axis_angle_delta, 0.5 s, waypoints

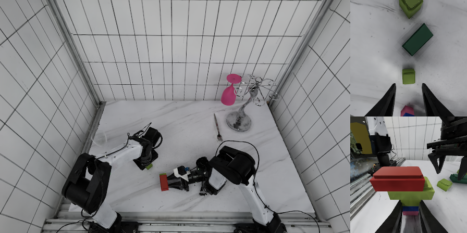R 196 85 40, -19 98 -10, 98 19 -1, 31. L 292 194 57, 22 7 -97, 68 -72 10, 48. Camera -119 47 893, 64 1 -76, 1 -100 0

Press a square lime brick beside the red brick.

right position: 0.0 0.0 0.0; rotation: -0.73 -0.49 -0.48 0.1; gripper: 0.0
left position: 0.4 -0.2 -3.7; rotation: 0.43 0.90 0.00 6.2; gripper: 5.0
